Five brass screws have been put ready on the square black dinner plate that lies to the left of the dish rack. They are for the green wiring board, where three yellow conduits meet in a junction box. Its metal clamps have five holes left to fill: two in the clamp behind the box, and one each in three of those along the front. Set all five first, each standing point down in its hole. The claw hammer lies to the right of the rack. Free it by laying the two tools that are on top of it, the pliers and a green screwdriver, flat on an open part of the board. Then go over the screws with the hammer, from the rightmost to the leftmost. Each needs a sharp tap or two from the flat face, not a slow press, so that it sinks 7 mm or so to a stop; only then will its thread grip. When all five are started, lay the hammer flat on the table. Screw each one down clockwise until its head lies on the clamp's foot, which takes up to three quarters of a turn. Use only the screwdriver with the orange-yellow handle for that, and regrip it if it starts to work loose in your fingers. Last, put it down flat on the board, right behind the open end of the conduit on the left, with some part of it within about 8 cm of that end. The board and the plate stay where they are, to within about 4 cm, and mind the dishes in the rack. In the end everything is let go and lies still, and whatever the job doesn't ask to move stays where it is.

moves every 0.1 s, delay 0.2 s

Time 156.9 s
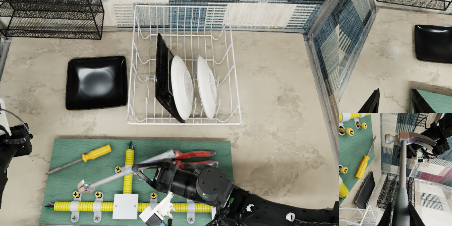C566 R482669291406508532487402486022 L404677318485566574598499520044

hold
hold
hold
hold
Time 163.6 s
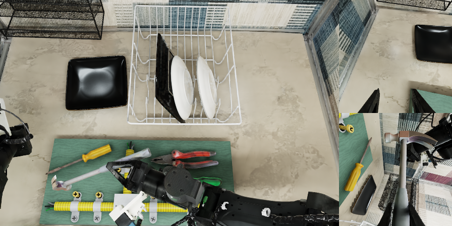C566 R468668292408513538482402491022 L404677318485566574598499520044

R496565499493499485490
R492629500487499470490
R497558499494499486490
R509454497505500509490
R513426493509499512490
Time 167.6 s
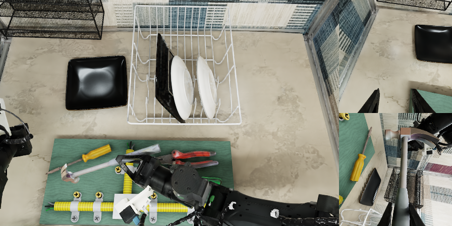C566 R479666300415513551487401504022 L404677318485566574598499520044

R570486530468518523490 L532510496486521512500
R568489527468518524490 L541512494482528516500
R567490524469517526490 L544512491480532519500
R567490523469518527490 L545513487479534521500
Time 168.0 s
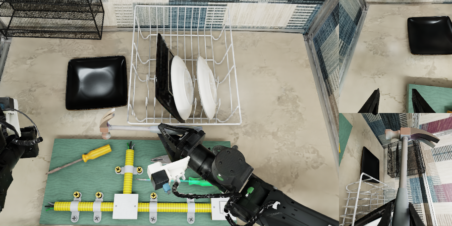C566 R506653316429507570520407530022 L415680317494574567600509498044

R567491523470518528490 L542515483479535522500
R567489524471519529490 L541516481478536523500
R565490528473520529490 L539516479479536523500
R564491531474521529490 L538516479479536524500
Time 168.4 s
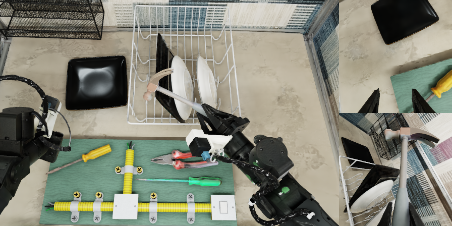C566 R531649325448510585552425541022 L431684315503585552588523458044

R561505535474521527490 L536515478480536523500
R558518539473520525490 L534515477480536523500
R553537541472519522490 L526512478483531521500
R551548540472517519490 L520510479486527518500
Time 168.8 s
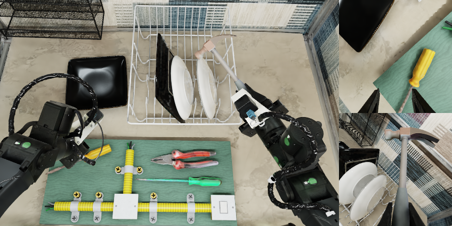C566 R551647336467517593577447537022 L444688311502593537563527427044

R548553536474516517490 L507506484490517513500
R546552534477515516490 L499503489493509509500
R544553530480514514490 L494500492496504506500
R543554527481513513490 L495500493497502505500
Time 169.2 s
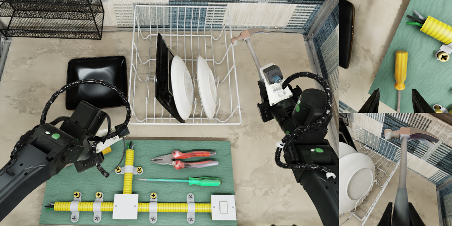C566 R571667350485543589592473528022 L450690307498596528543526413044

R543557521482512513490 L496500494497502504500
R542559518483512513490 L496500494497501504500
R540562513483512512490 L497500495497501503500
R538563512484512512490 L498500497
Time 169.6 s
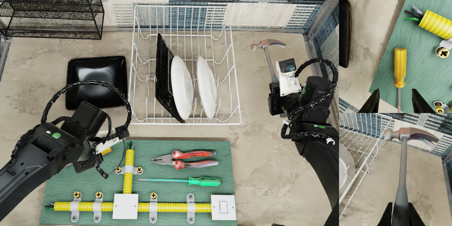C566 R586688356495561579598488516022 L450690306496596527541526412044

R528557509488508509490 L499501498
R520550507492505507490
R509539505498501505490
R503532506501499503490
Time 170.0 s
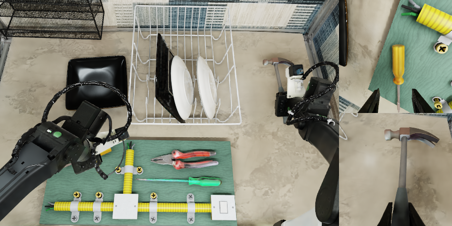C566 R595708357498573569600498505022 L449690306494597525540525412044

R500523505503498502490
R499521501503498502490
R497517497501498502490
R497515495499498503490
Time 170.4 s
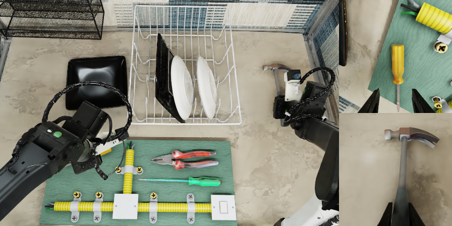C566 R597713360499570571600497504022 L449690306494597525540525412044

R496512494498498503490
R496511493498498503490
R496512493498498503490
R496512492498498503490
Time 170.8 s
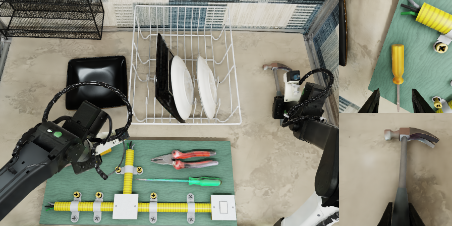C566 R597713360499570572600497504022 L449690306494597525540525412044

R496512493498498503490
R497509494498498502490
R499505497
hold
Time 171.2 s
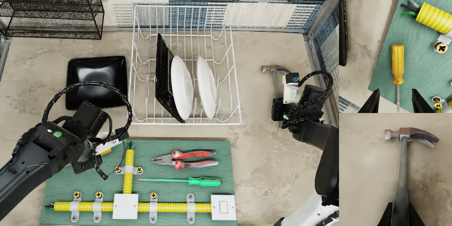C566 R596716359497571571600499505022 L449690306494597525540525412044

hold
hold
hold
hold
